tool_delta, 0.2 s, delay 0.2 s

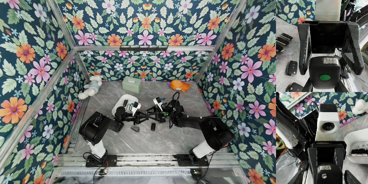R 70 696 374, -100 5 -4, -1 51 86, 59. L 61 729 363, 100 1 1, 1 -52 -86, 33. Camera 896, 0 78 63, 100 0 0

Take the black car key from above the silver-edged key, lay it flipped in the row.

R504508503499501501501 L499500500500500500482
